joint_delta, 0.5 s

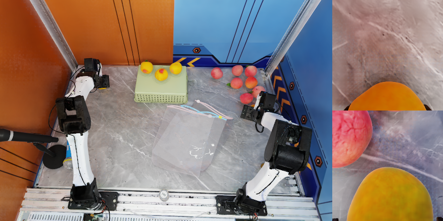R joints -16 109 59 -8 1 0, 425 -427 31, 53 -16 -83, -28 -96 0, 86. L joints 7 144 118 -31 0 0, 608 382 31, 55 7 -83, 13 -99 0, 60. Camera -99 -11 933, 51 3 -86, 3 -100 -1

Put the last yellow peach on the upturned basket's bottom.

R500535527524503503501 L500500500499500500490
